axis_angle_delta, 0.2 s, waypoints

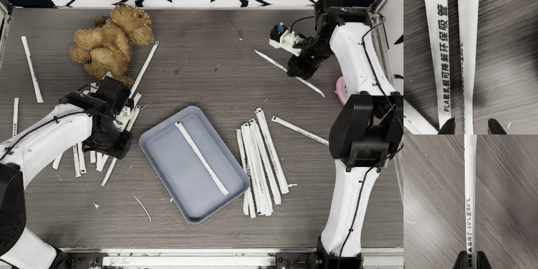R 499 -278 58, 10 22 -97, 79 -61 -6, 7. L 286 190 28, -3 1 -100, -33 -94 0, 27. Camera 52 -29 843, 32 0 -95, 0 -100 0

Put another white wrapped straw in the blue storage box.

right position: -4.1 4.3 4.1; rotation: -0.09 -0.97 0.21 2.5; gripper: 0.6
left position: 0.4 -0.2 -1.3; rotation: -0.42 -0.79 -0.45 1.2; gripper: 2.7
